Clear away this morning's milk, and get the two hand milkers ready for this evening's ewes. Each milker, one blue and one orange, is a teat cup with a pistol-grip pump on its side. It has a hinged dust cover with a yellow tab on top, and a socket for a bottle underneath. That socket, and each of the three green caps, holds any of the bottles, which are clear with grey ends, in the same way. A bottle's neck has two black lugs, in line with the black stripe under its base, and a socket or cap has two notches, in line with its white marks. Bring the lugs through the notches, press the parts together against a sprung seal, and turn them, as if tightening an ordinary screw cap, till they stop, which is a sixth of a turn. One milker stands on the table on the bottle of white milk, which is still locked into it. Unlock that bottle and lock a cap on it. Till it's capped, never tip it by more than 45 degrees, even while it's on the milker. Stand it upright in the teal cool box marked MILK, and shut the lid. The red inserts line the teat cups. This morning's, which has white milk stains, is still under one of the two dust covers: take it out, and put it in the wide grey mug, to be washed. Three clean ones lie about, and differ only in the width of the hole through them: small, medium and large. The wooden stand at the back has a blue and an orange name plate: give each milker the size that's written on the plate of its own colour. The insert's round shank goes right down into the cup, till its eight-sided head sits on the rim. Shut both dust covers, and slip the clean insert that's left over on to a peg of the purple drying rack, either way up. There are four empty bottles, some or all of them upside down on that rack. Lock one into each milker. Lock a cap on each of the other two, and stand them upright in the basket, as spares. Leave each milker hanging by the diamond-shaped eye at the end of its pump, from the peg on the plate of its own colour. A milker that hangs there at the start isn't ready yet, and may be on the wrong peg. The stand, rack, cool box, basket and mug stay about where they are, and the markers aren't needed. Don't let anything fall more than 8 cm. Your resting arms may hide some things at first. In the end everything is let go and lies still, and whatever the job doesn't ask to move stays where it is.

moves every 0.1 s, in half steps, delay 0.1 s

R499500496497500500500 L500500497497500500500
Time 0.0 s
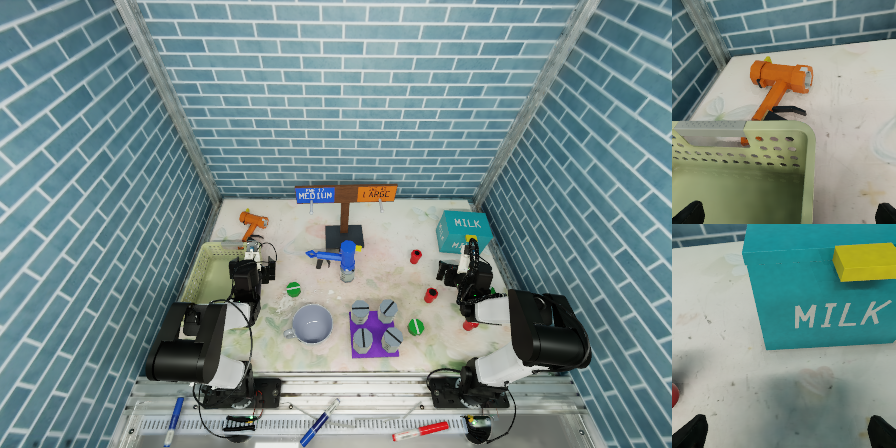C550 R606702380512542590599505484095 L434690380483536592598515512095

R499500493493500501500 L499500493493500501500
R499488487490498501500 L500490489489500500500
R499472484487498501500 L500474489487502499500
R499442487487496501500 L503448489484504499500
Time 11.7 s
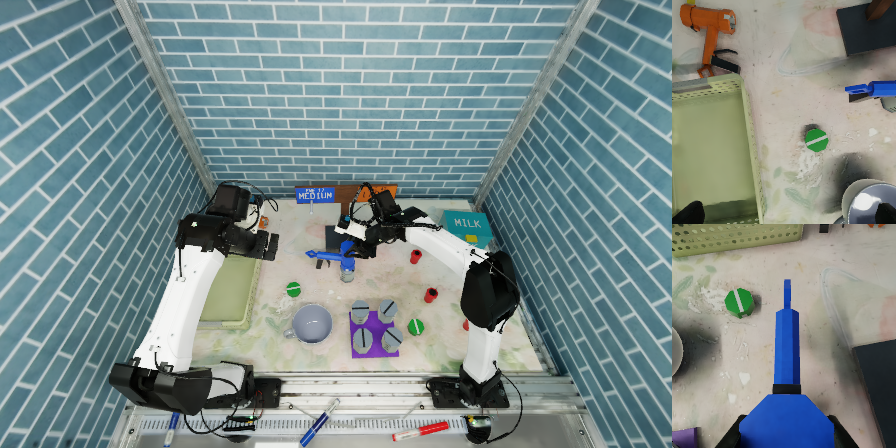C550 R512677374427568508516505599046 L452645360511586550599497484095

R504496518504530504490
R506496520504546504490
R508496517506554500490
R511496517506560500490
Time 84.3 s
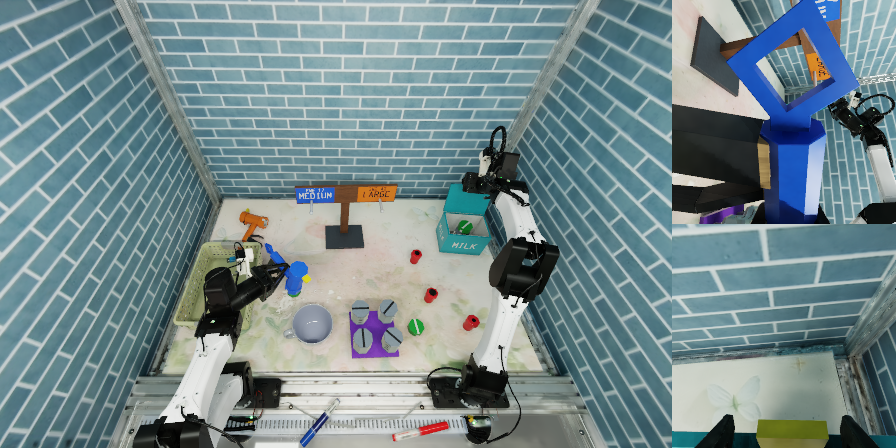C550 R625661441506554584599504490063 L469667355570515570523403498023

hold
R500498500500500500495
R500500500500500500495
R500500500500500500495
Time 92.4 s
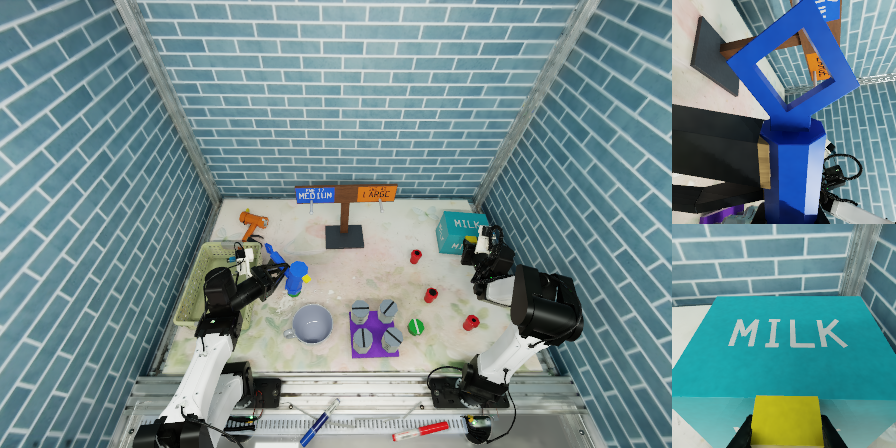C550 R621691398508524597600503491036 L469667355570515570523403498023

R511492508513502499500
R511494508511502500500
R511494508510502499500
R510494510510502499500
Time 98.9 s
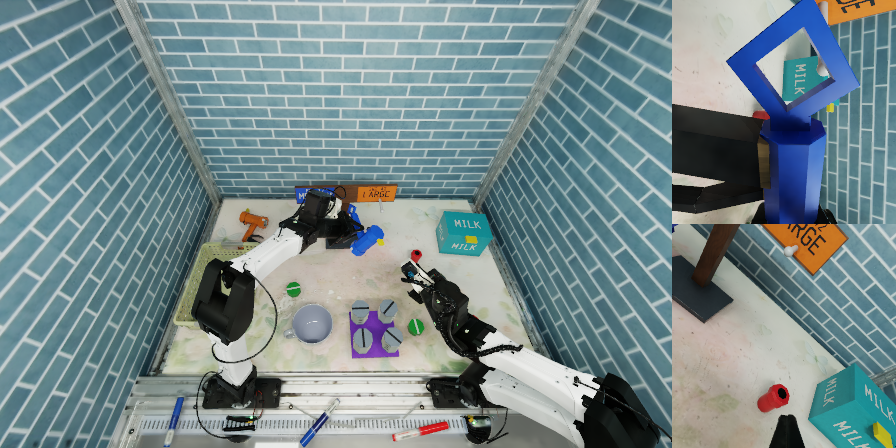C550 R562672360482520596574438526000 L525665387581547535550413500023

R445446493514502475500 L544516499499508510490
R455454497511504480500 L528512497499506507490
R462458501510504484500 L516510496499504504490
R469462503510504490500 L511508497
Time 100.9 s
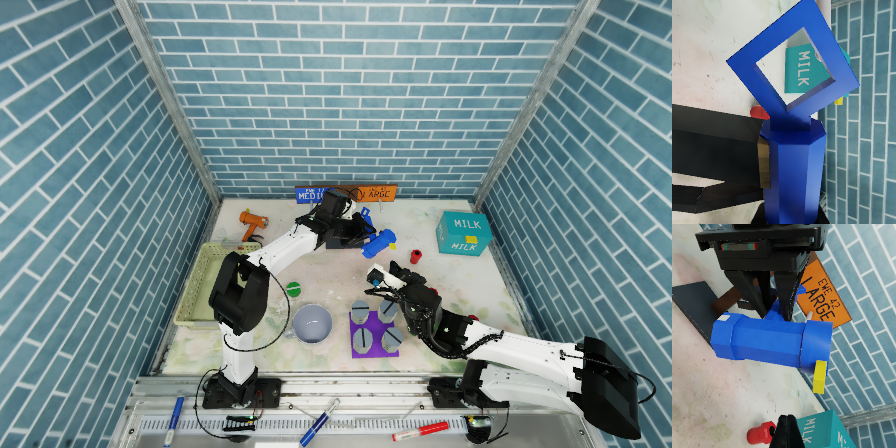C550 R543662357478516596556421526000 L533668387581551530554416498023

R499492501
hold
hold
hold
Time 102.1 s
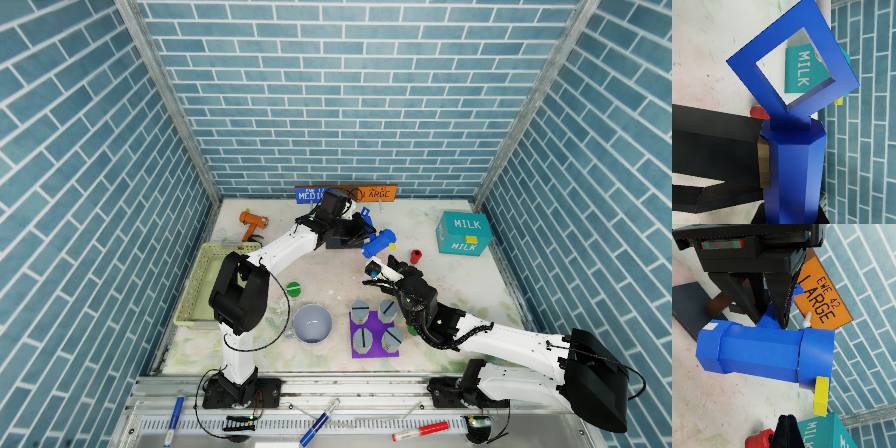C550 R543663363480516597557422525000 L533668387581551530554416498023

R500478534499490493500
R506462528497488494500
R510442535499488496500
R516428541501490496500
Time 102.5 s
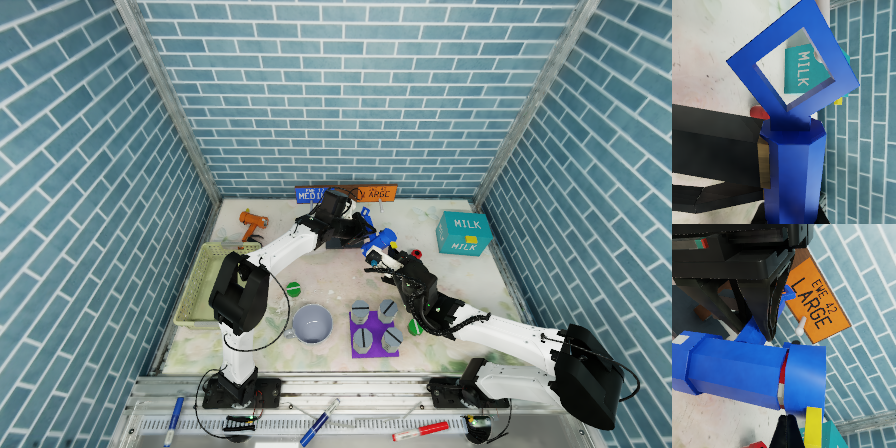C550 R544661369479517596557422526000 L533667387581550531554416498023

R511424557504492499500 L501504496
R506428568504494499500 L507504487497506500490
R493458566501494496500 L507504487497506500490
R487482564499494493500 L501506493
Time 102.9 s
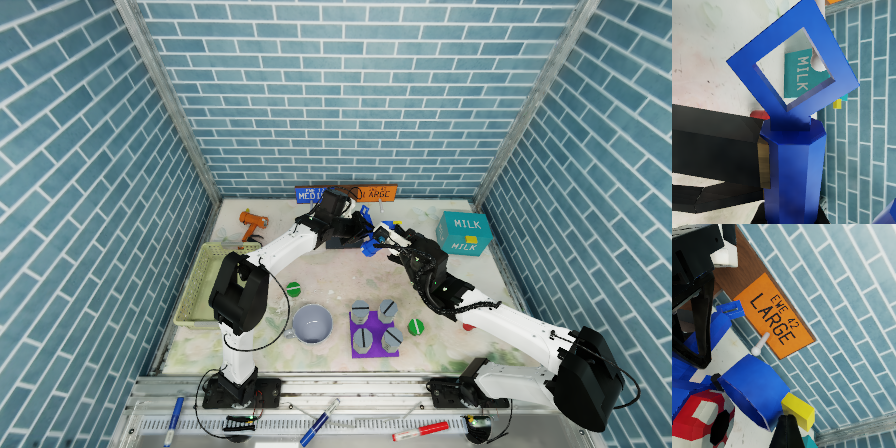C550 R547648380480513597559423522000 L533667388581550532554416497023

R486500545497494492500 L497506497
R489502531497496492500 L497504500
R493500507497496494500
R497498492497496494500
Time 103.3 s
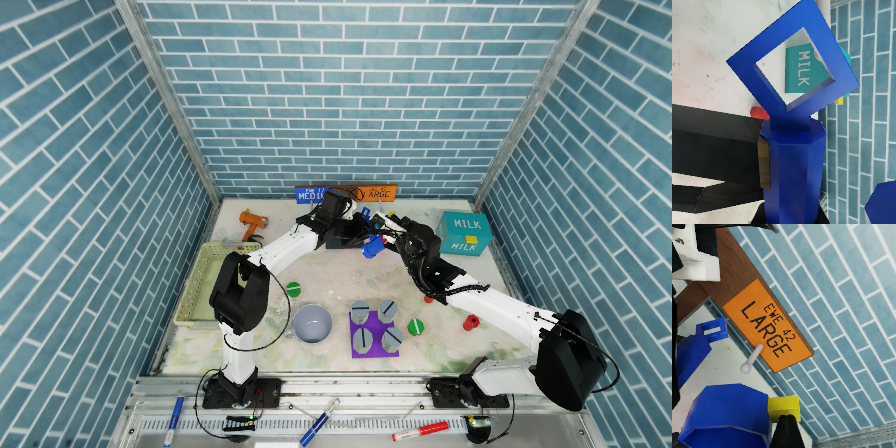C550 R546647387481514597558422523000 L533668387581551530554416497023

R501496479497496494500 L497498503
R503496469499496496500 L497498503
R507492465 L497496503
R507498465 L499498501
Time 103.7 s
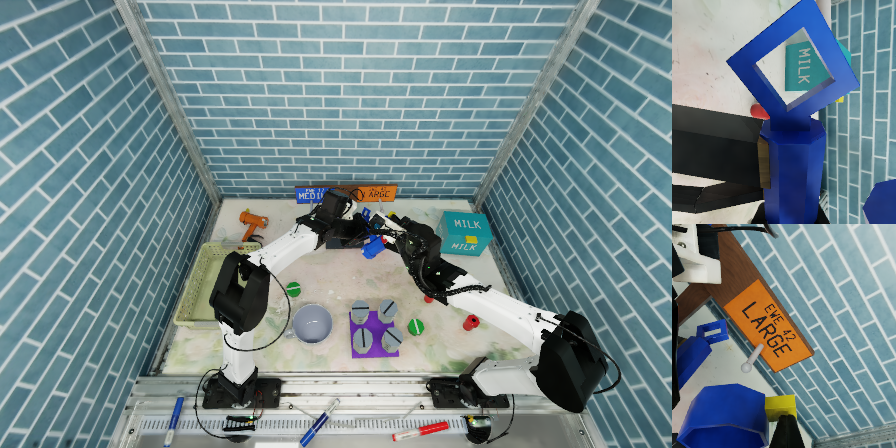C550 R545646386480514597558422523000 L533668387581551529554416497023

R508512472496498493500
R508520475494498492500
R507520473494498492500 L497498503
R507516470496498493500
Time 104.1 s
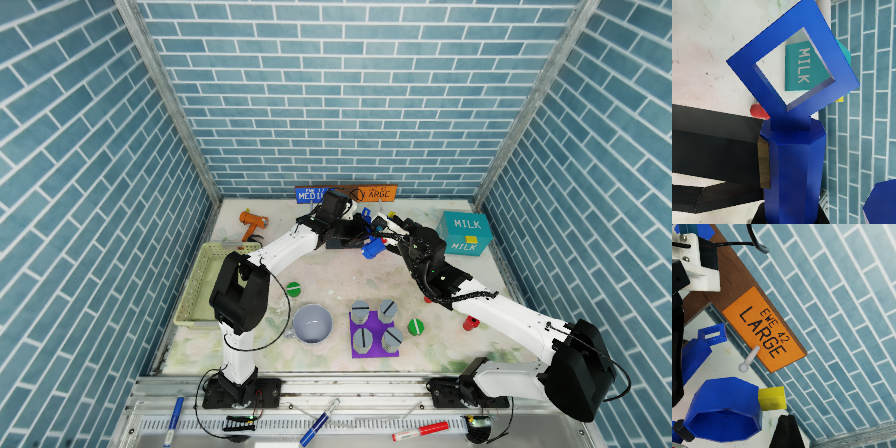C550 R546644382479513597559422523000 L533668387581551529554416497023

R506512472497496494500
R507512479497498494500
R507516484496498493500
R504518487494498494500
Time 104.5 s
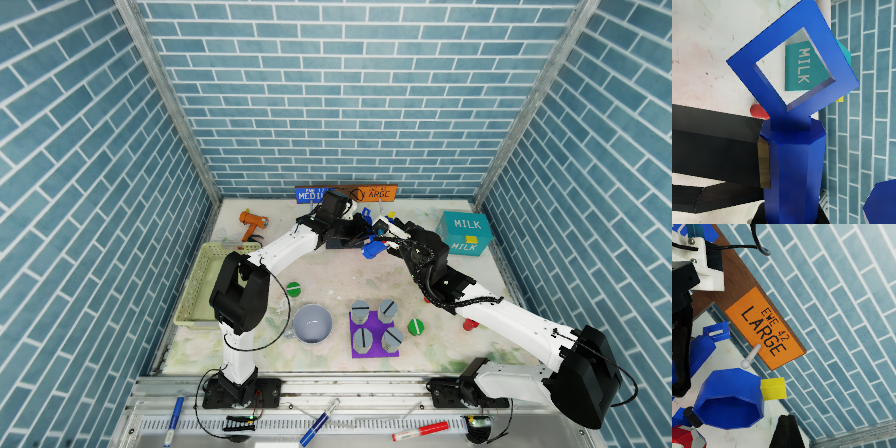C550 R546644380479512597559422523000 L533668387581551529554416497023

R503520489493498493500
R503518489494498494500
R504516490496498493500
R504514490497498494500
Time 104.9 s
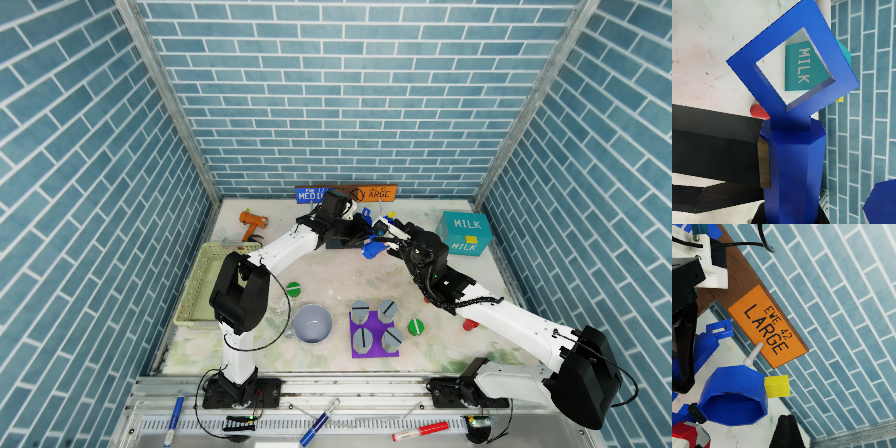C550 R546644379479513597558422524000 L533668387581551529554416497023

R503510494
R500506497
hold
hold
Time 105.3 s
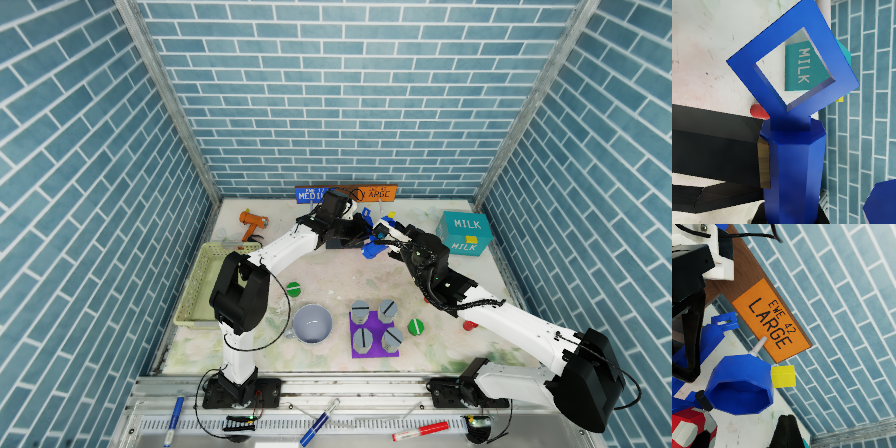C550 R547646378479515597557421525000 L533668387581551529554416497023

hold
R497504492494500508514
R497506483490500518507 L500498500
R496504465483498531514 L501496501
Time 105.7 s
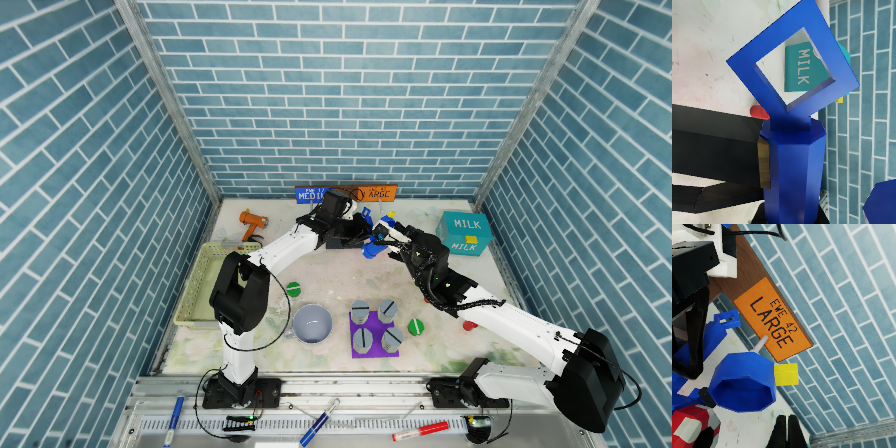C550 R546646378478516596556422526005 L533668387581551530554416497023

R496500453479498541508 L503494500500500497490
R493504445475500548521 L507488510506500489490
R490510445470500550514 L510480518511500480490
R486518449466502548521 L511484523521500470490
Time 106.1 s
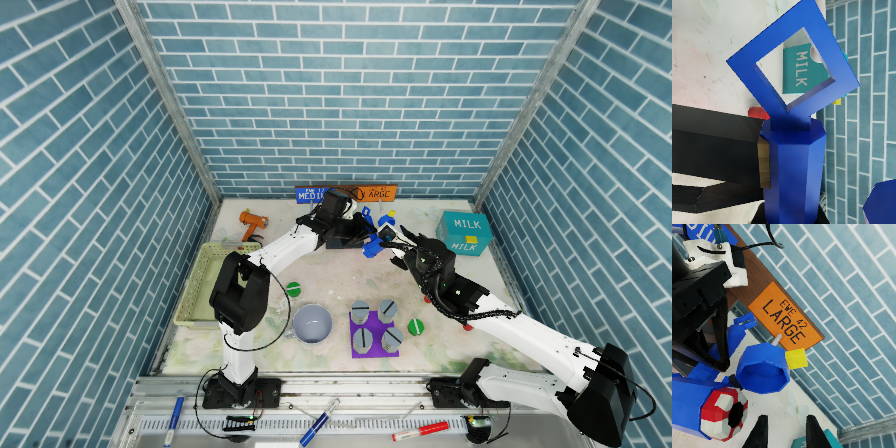C550 R545645370474519595568434532026 L534667388582549531552415496023

R486520455462504547514 L511484523525502463490
R480518460460508545519 L500478520531502458490
R476510465460512545512 L493464518537502455490
R469508472460514545507 L484448513544504453490
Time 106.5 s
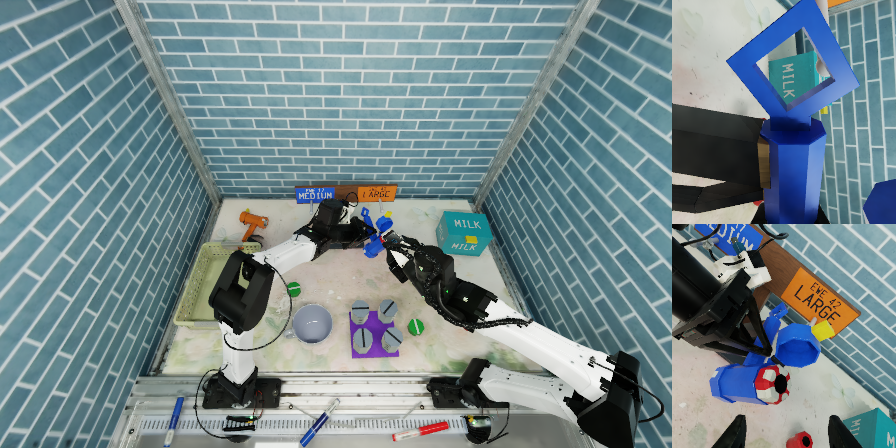C550 R542649362470530590579455542051 L534671390586535536541409490023

R466514480459518541500 L479436504549504453490
R455522494458520534500 L472428492551504452490
R449526500459520527500 L469428483551506455490
R460518503470518521500 L477434483541506465490
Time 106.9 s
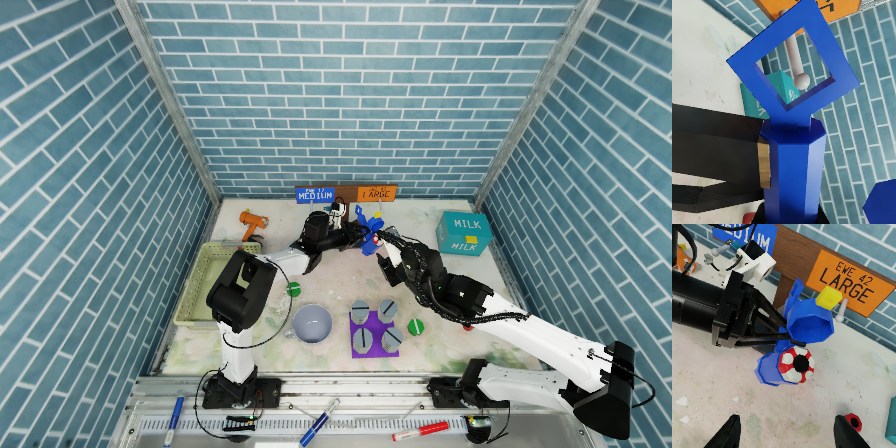C550 R535650359468541585587478543055 L530669391590512541524406476023

R470512504479514516500 L477446480535506470490
R477504506486512511500 L479464479528506477490
R476498510489510508500 L479486476521506482490
R475496511490508507500 L480496480516504484490
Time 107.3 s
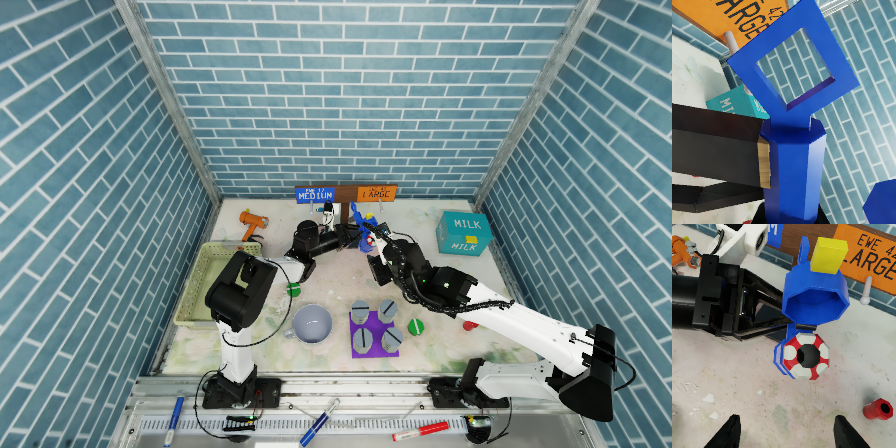C550 R530653359470549582590487541055 L527663388591493540510408462023

R483496508493506504500 L486498489511502489490
R487496507496506504500 L489506492508502492490
R490496504 L490510496506500494490
R490494507 L489518497
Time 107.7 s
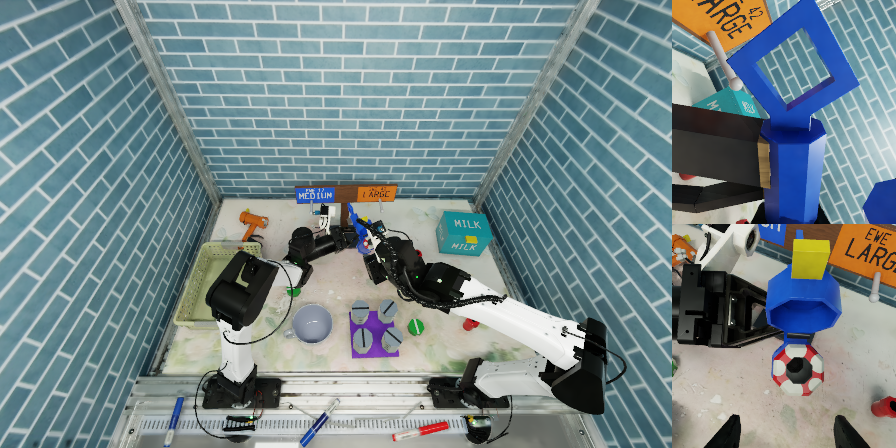C550 R528654359470551581591490540055 L525661385591486538504410457023

R490492510 L487526499
R490490510 L489524500
R492490508 L492520503
R494490508 L494516503
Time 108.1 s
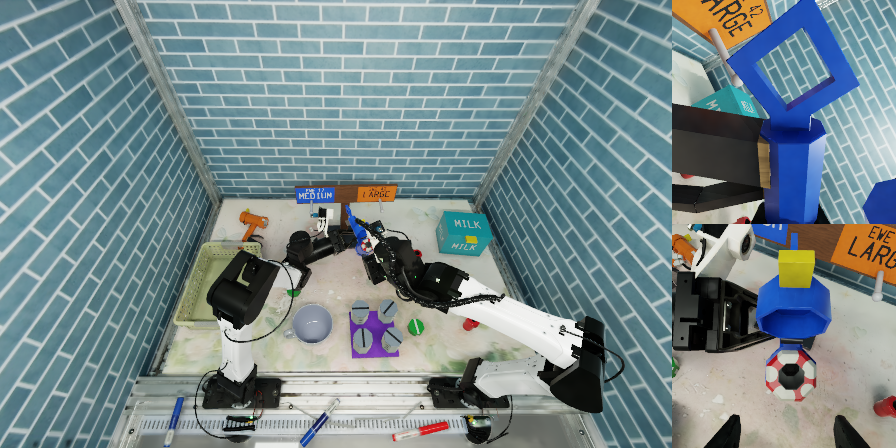C550 R527654359470551580591490540055 L523663384591485538503410456023

R494490508 L497514503
R496492507 L496516504
R496492507 L497516506
R501496504 L497510503
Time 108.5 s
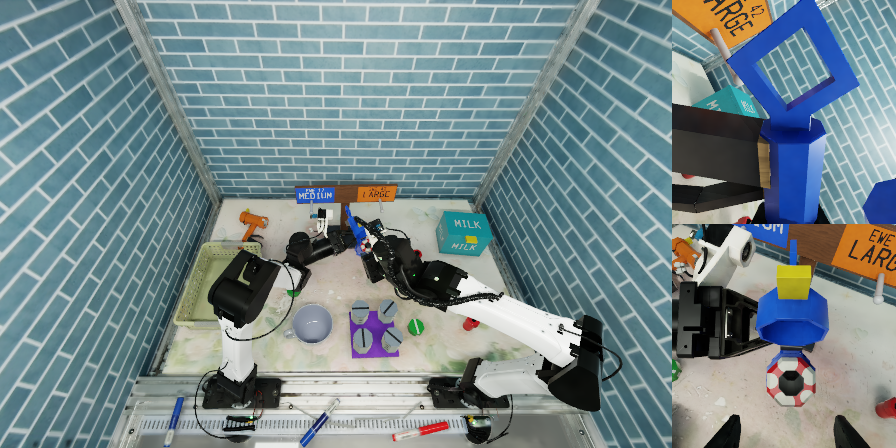C550 R526653360470551581591491539055 L523664384591484538503410456023

hold
hold
hold
hold
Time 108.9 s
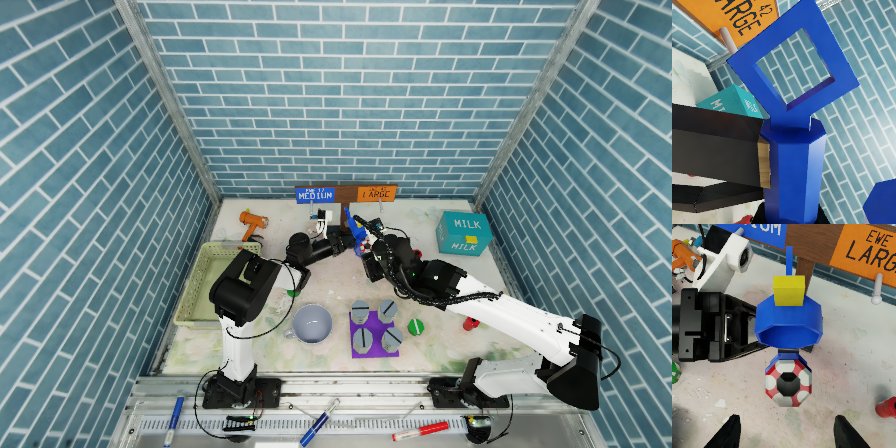C550 R527653360471551581592491538055 L523665385591485538504410456023

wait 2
R494502508503494500500
R490504516504490499500
R487514527504490499500
R484522533504490499500
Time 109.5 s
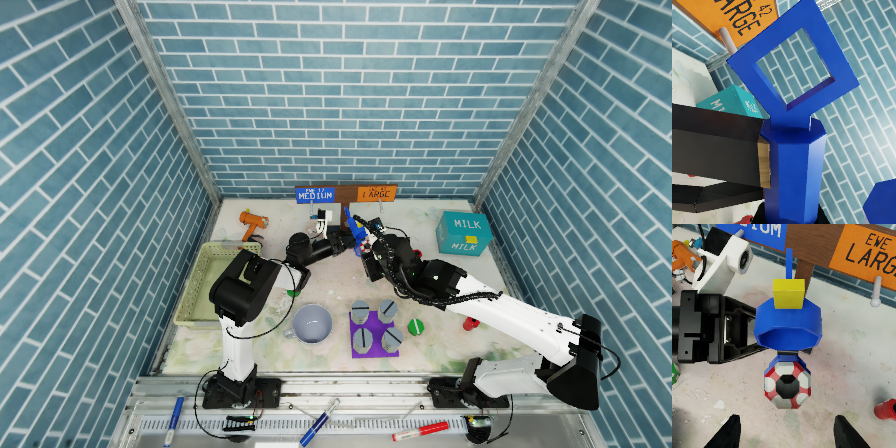C550 R526653361471550581592491539055 L523665385591485538504410456023

R484528530503490500500
R486528523503490500500
R486528517500492500500
R487526516500492500500
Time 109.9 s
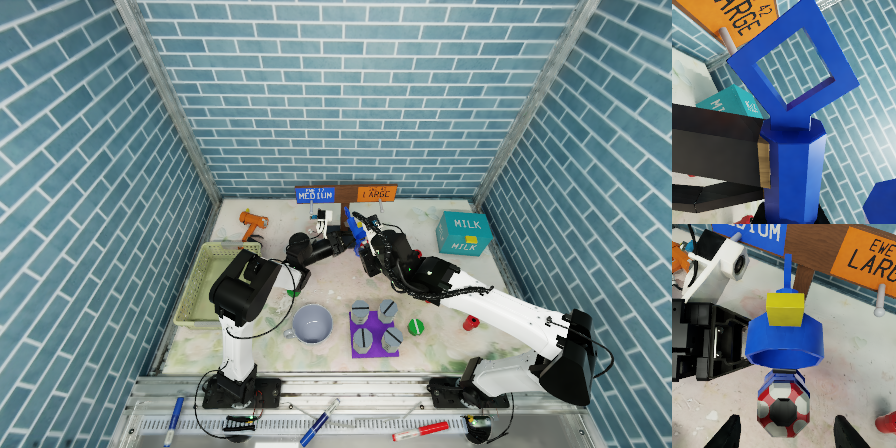C550 R525655365470549582591489540055 L523665385591485538504410456023

R487526516500494500500
R492524514500494500500
R493524513
R494528511499494499500
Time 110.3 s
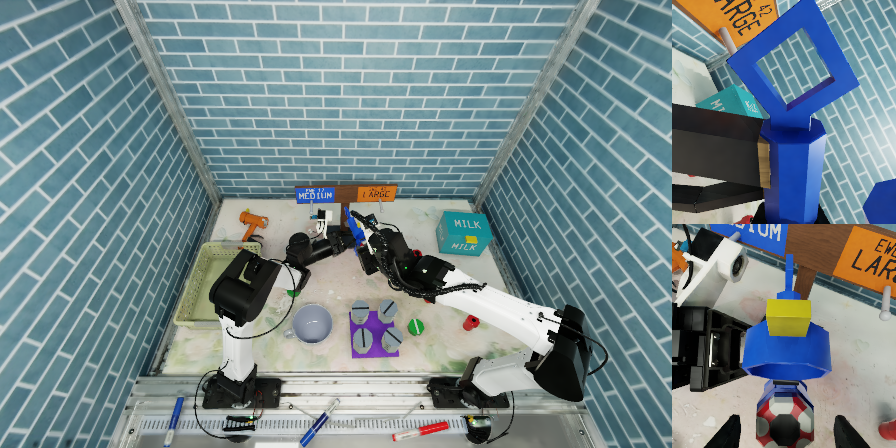C550 R524656367470549582591489540055 L523665385591485538504410456023

R496524507499494499500
R494524503497494497500
R496520501499494499500
R496518501499494499500
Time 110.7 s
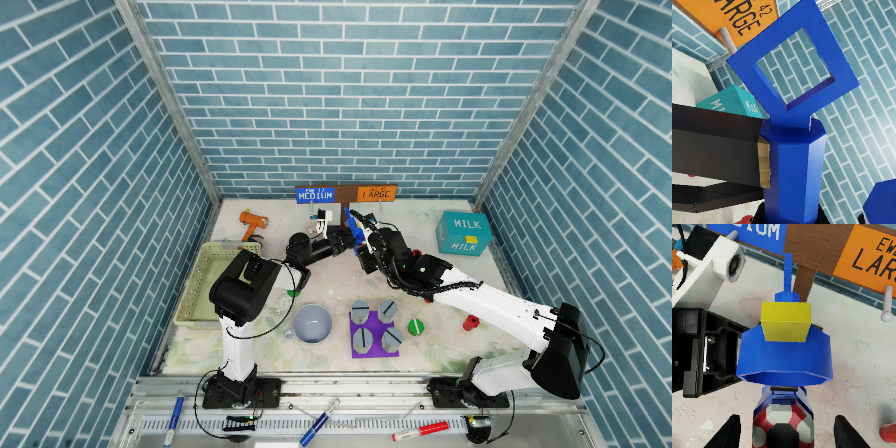C550 R524657369471549582591489540055 L523665385591485538504410456023

R497518500499494499500
R497518500499494499500
R497516500
R497508500
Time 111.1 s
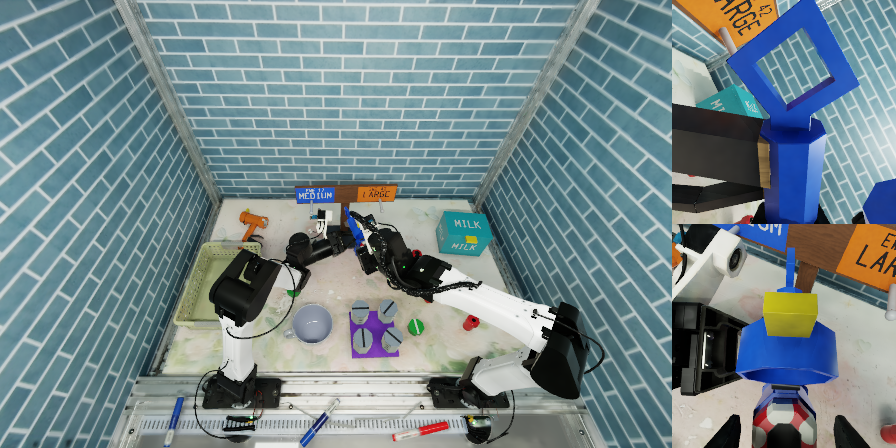C550 R524659369470550581591489541055 L523665385591485538504410456023

R497502500
hold
hold
hold
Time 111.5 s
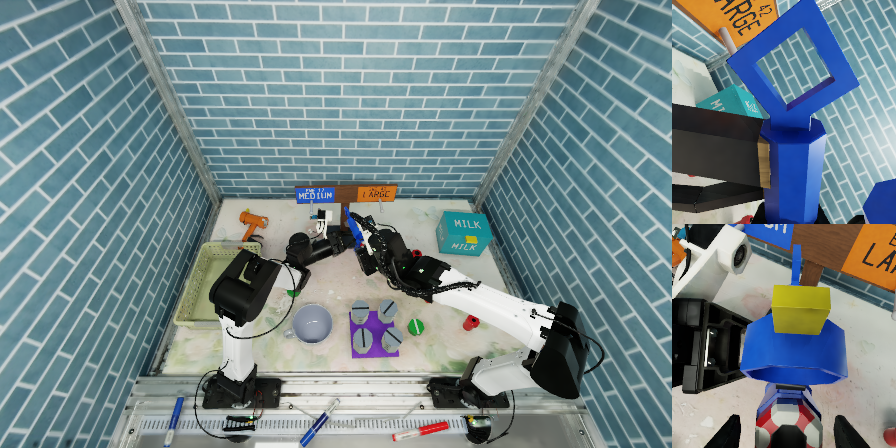C550 R524660369468550581590489542055 L523665385591485538504410456023

R500500500500502500460
R500500500500502500460
R500500500499502501463
R500500500500500500465
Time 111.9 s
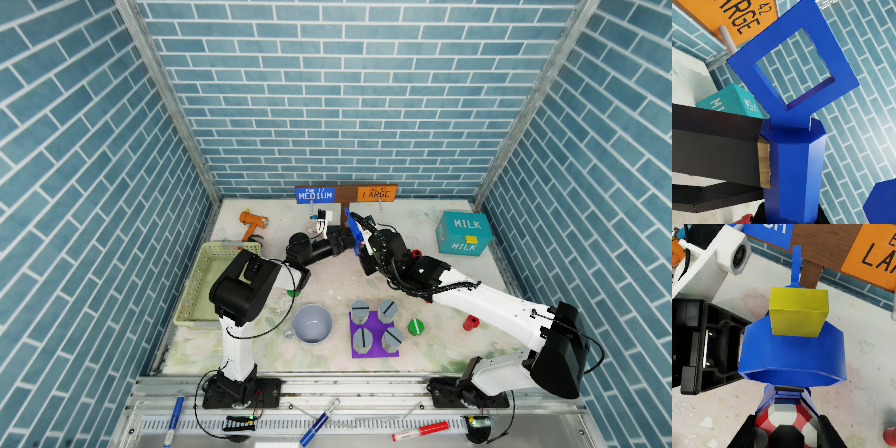C550 R524660369469550581590489542036 L523665385591485538503410456023

R500500500500500500465
R500500500500500500465
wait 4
R499494496
R497490494
R496484493500498503490
R496480493
R497474492
R497470489
R499464487
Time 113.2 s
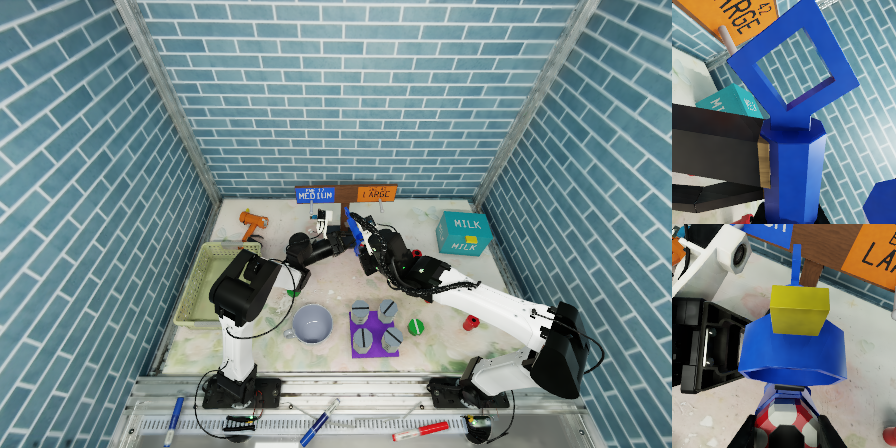C550 R524660368469550580590488542035 L523665385591485538503410456023

R500460486
R499458484
R500454483
R501452482503500506490
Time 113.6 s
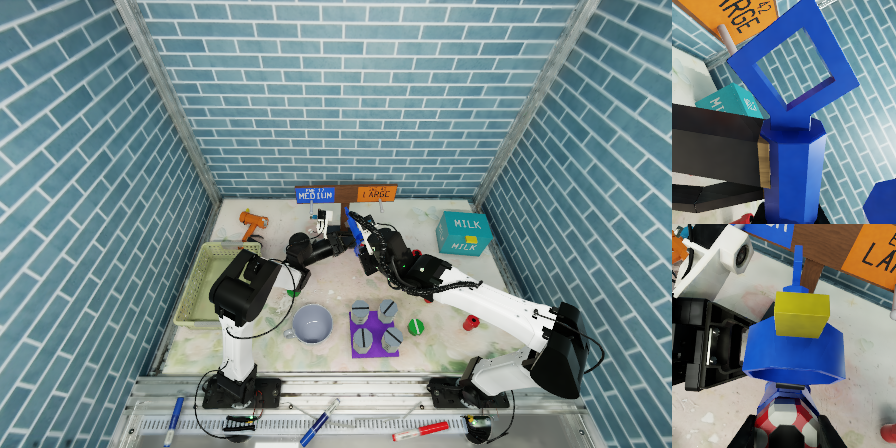C550 R524659368469551580590488543035 L523665384592485537503410456023

R501450482503500506490
R500448480504500507490
R501446479504500507490
R501446479504500507490
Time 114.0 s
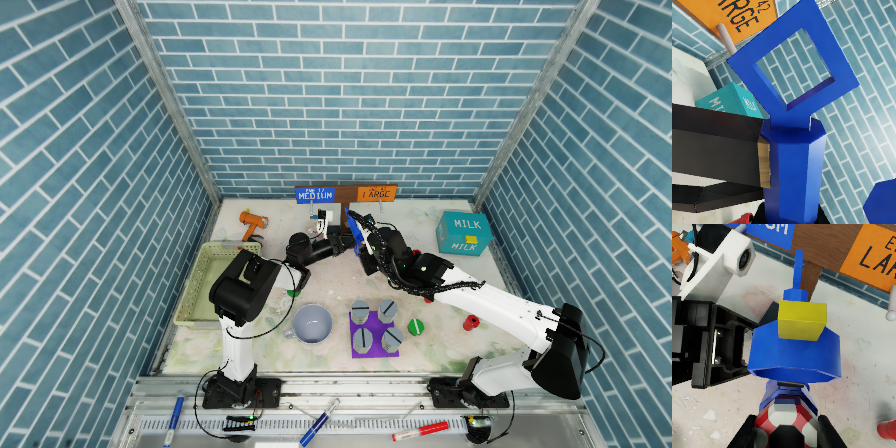C550 R524657367470552580590487542036 L523665384592485537503410456023

R501446479504500507490
R504448479503500506490
R506450477
R507452479
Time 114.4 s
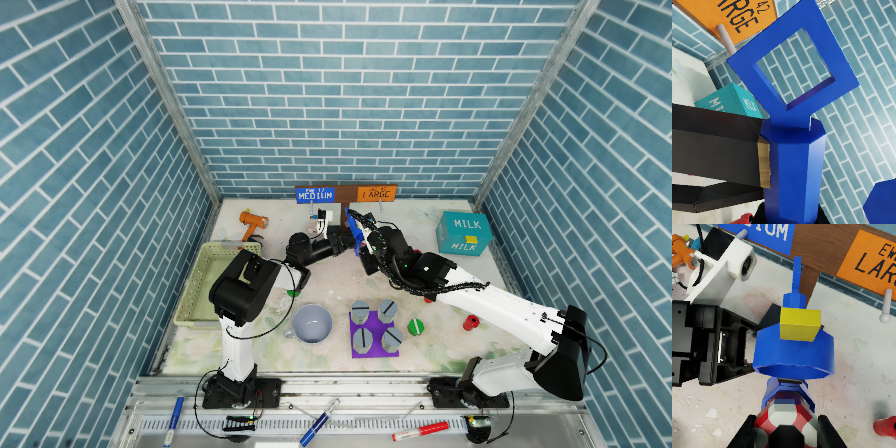C550 R524654365470552580590487542036 L523665384592485537503410456023

R506458480
R506464483
R506468486
R504470487
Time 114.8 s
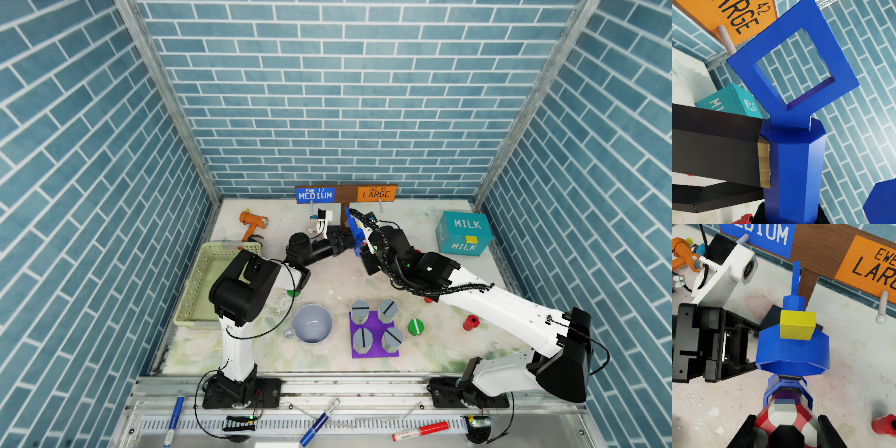C550 R524652364470551580590487542036 L523665384591485538503410456023

R504470487
R504470487
R503472489
R503478494
R501488501
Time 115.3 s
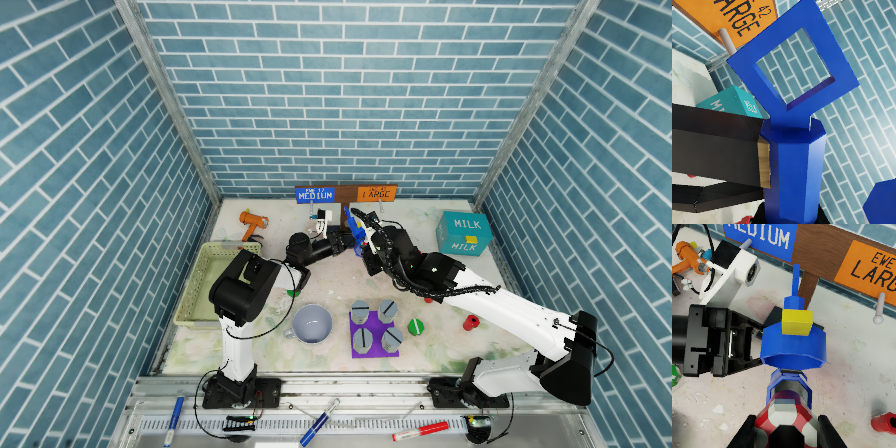C550 R525649363468551580590488543036 L523665385591485538504410456023

R500498503
hold
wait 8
R487512496490500501490
R473524487482498501490
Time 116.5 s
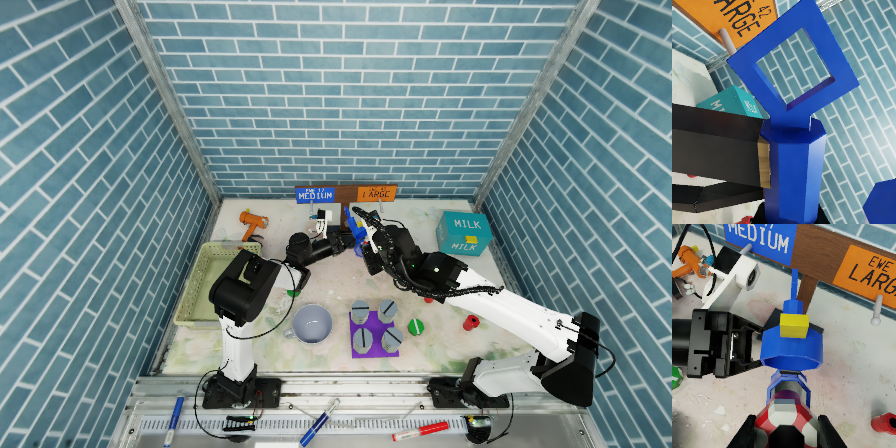C550 R525648362468550580590489542036 L523665385591485538504410456023

R450540476472496500490 L501500499500502500490
R434558462463492497490 L503500497500504500490
R435564458460490494490 L503500494
R438566452459492493490 L497494494504508501490
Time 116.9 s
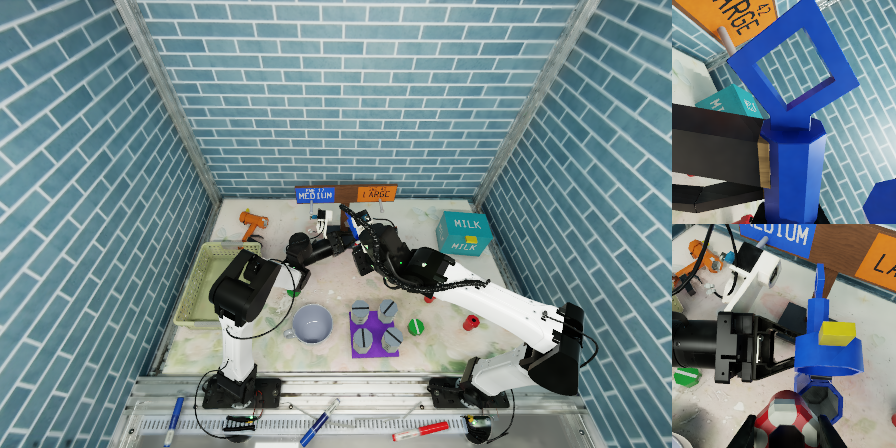C550 R517651361466557575590495544036 L523665384591485538503410456023

R442566448459494490490 L489488494507510501490
R441566443459494490490 L483482494510512501490
R443572438458494489490 L466466503517510500490
R449576435458496486490 L455448506521508499490
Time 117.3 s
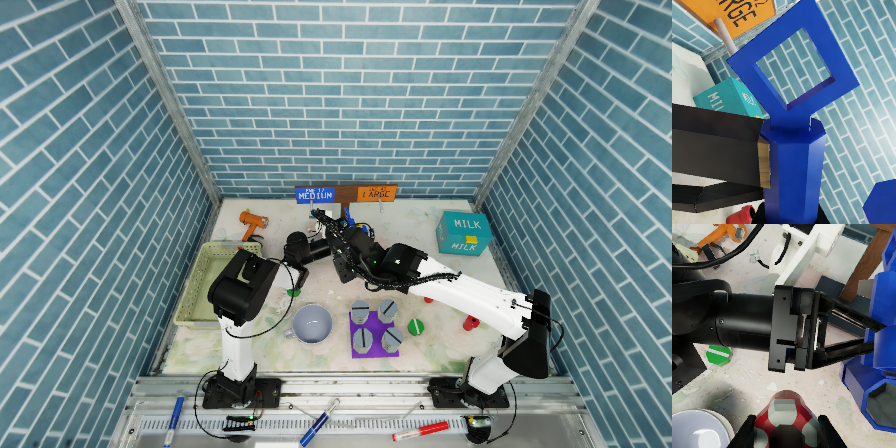C550 R506657355465568565588500547036 L521665384593486533502411455023

R453574434459496484490 L448436507525508497490
R458576426458498483490 L441422509530504496490
R463576424458498480490 L438418509530504496490
R467576422459500479490 L436420507527502499490
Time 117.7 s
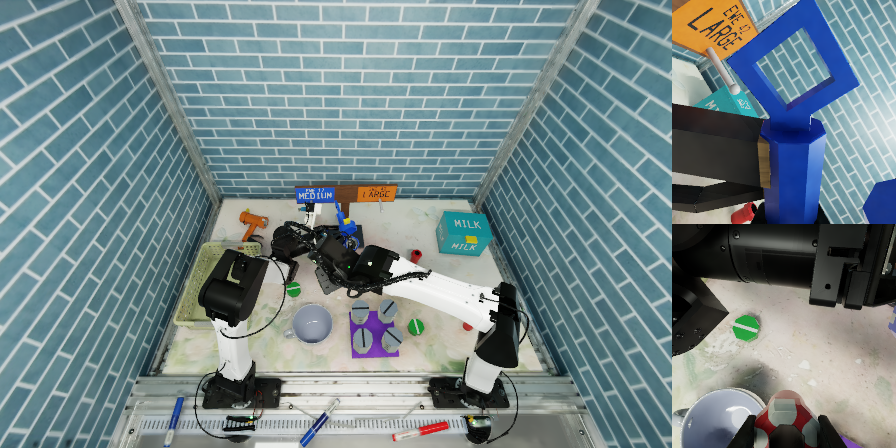C550 R496665347467578553587505548036 L512659386594483530501415448023

R473578419460500477490 L431428504521500499490
R477580415460502475490 L426434503514500500490
R484578417462502473490 L429446500508500500490
R489570426467500473490 L424468500497498500490
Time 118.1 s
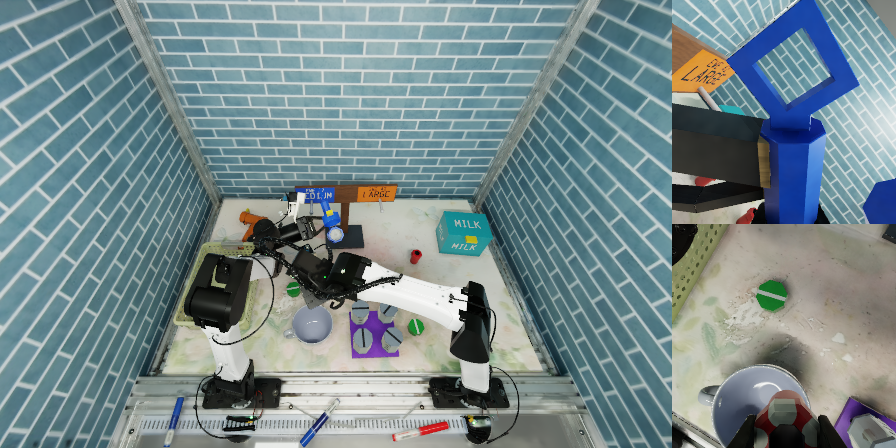C550 R487673337471587541588507548036 L500649387593480530502420440023

R497564432472500475490 L422488499489498500490
R504554442477500477490 L428502499484498499490
R511542455483500480490 L441522497480498500490
R516532467486498483490 L458534497477500500490
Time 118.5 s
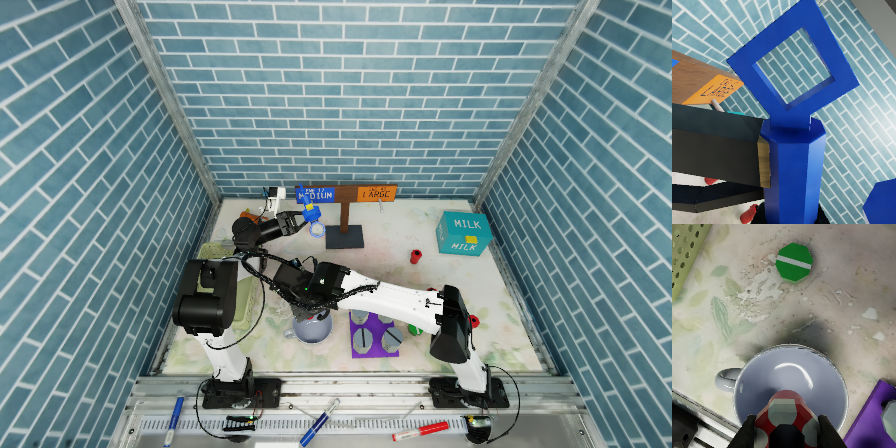C550 R482680330476591533588506547036 L488645388592480533504419441023

R518528476487498484490 L467536496479500499490
R520526480489498486490 L473532499480498497490
R520528480489498483490 L476530499483498497490
R520528480489498483490 L482526501484498499490
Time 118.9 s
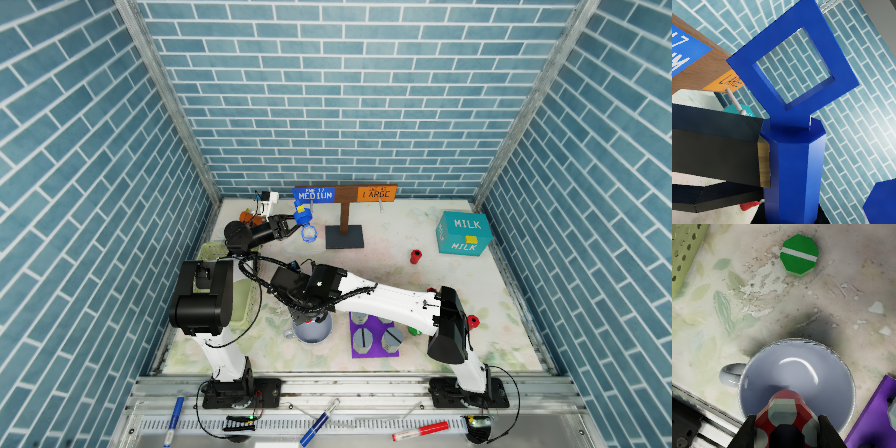C550 R482680329477592532588506547036 L482649387593483534504415448023

R520528480490498484490 L483526503487496499490
R521528479490498484490 L484526504486496497490
R521528479490498484490 L483530506486496497490
R520526483492498486490 L483528506486496497490
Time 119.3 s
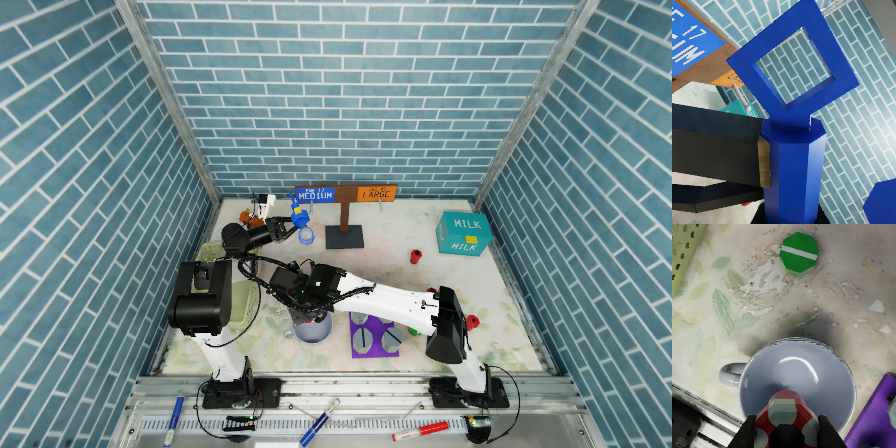C550 R482680328478593531588505547036 L480651386592484535504413451023

R516522487492498489490 L484528507487496499490
R510512493496498493490 L490526507487496499490
R506504497 L493524507489496497490
L494522508489496497490
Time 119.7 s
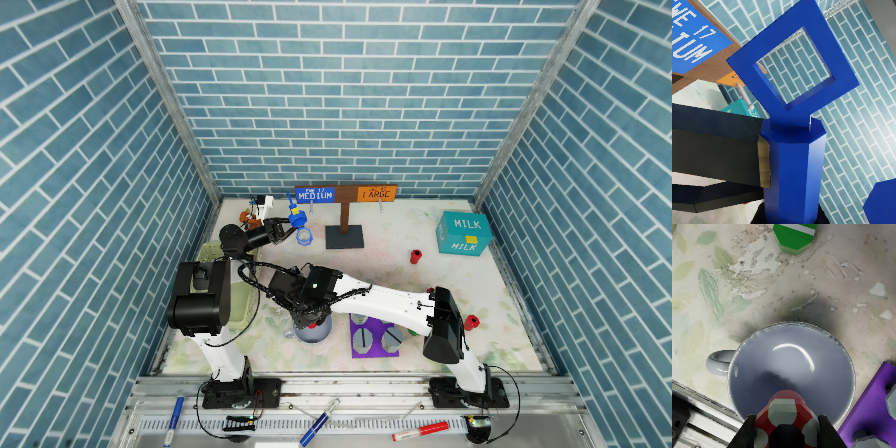C550 R484683326483595527588502547036 L479652386592485536504412452023

L494522508489496497490
L494520508490496499490
L494520508490496499490
L496516510492496497490
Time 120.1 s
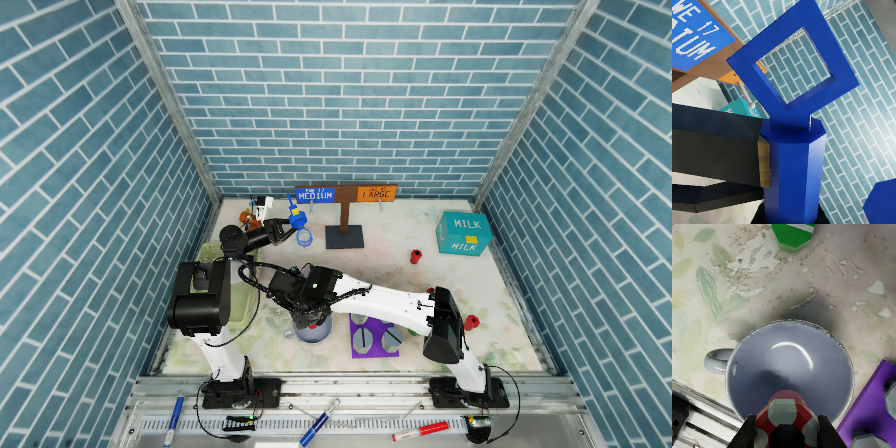C550 R484683326483595527588502548036 L479653386592485536504412453023

L496514510493498499490
L497510508
L499506507
L499502504
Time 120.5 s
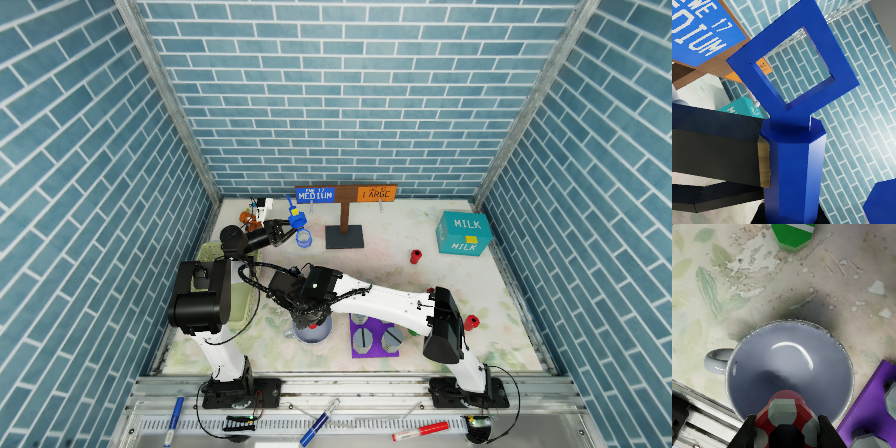C550 R484683326483595527588502548036 L478654387592486537504410456023

hold
hold
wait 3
R496504507501502504490
R493508513
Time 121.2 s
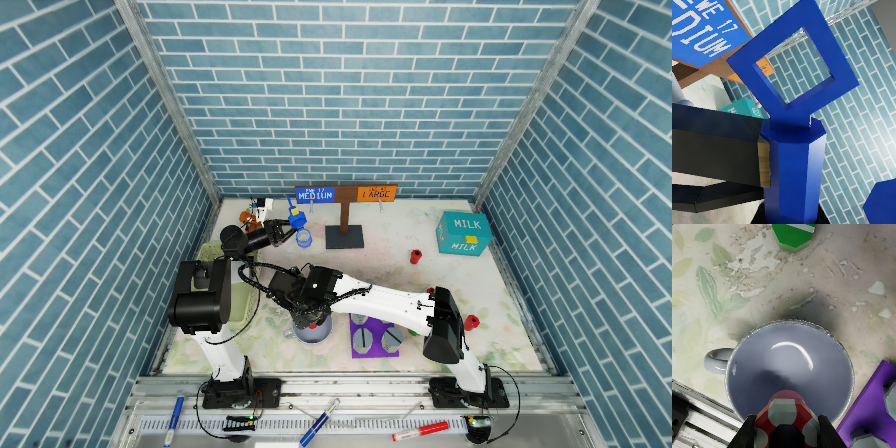C550 R484683326483595527588502548036 L478655387592486538504410457023

R490524516501502507490
R489540514503500506490
R493562513
R493562513
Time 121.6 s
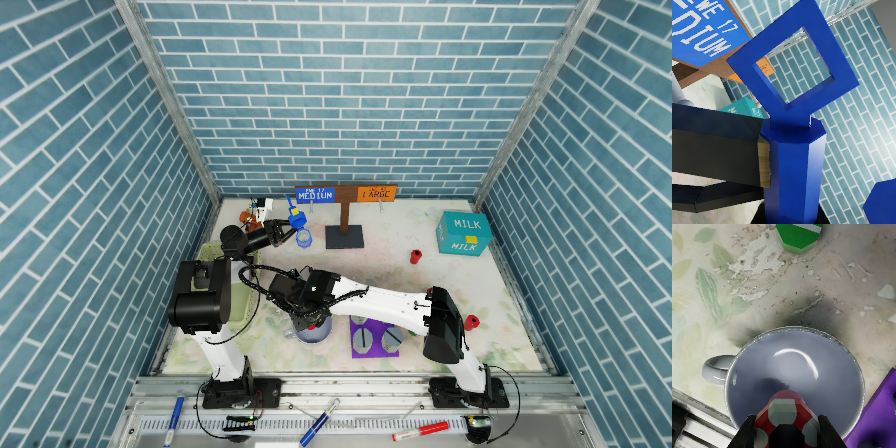C550 R483688326482595527587502548036 L478655387592486538504410457023

R490544513501502507490
R492534511501502507490
R492528511501502507490
R499534507
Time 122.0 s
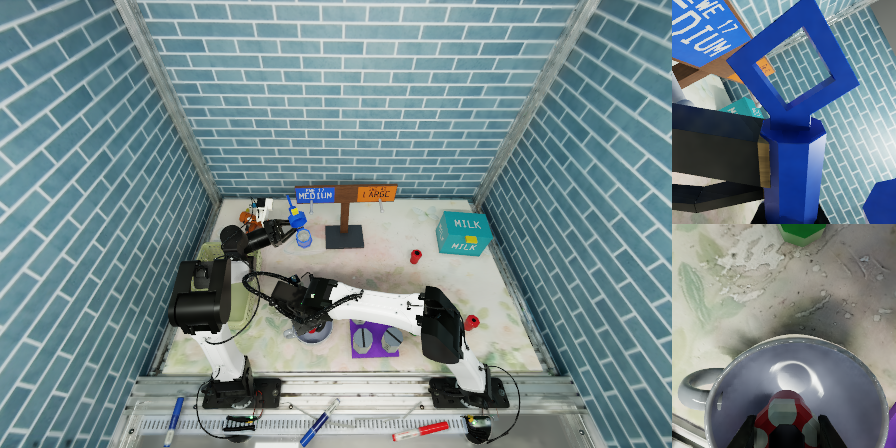C550 R483696327482594528587503549036 L478655387592486538504410457023

R503532506
R503526506
R503522506500502500490
R504520504
